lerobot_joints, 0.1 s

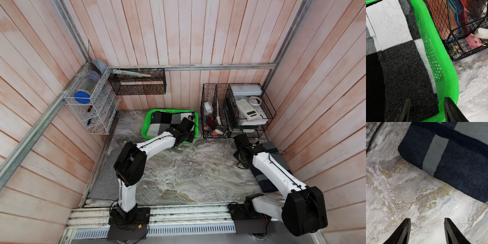R joints 11 67 44 -50 21 63, 242 -317 98, 33 -29 -90, -80 -59 -10, 42. L joints -41 112 86 -23 -10 -12, 412 -17 122, 60 -29 -75, -42 -91 1, 41. Camera -128 28 887, 64 -1 -77, -3 -100 -1
{"right_j1.pos": 11.2, "right_j2.pos": 67.5, "right_j3.pos": 44.4, "right_j4.pos": -49.6, "right_j5.pos": 20.8, "right_j6.pos": 63.2, "right_grip.pos": 48, "left_j1.pos": -41.2, "left_j2.pos": 112.4, "left_j3.pos": 85.8, "left_j4.pos": -23.2, "left_j5.pos": -10.2, "left_j6.pos": -12.3, "left_grip.pos": 47}

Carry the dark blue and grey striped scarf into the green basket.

{"right_j1.pos": 6.1, "right_j2.pos": 64.5, "right_j3.pos": 41.4, "right_j4.pos": -51.9, "right_j5.pos": 24.7, "right_j6.pos": 62.3, "right_grip.pos": 48, "left_j1.pos": -43.8, "left_j2.pos": 113.0, "left_j3.pos": 88.5, "left_j4.pos": -24.6, "left_j5.pos": -13.2, "left_j6.pos": -13.7, "left_grip.pos": 48}
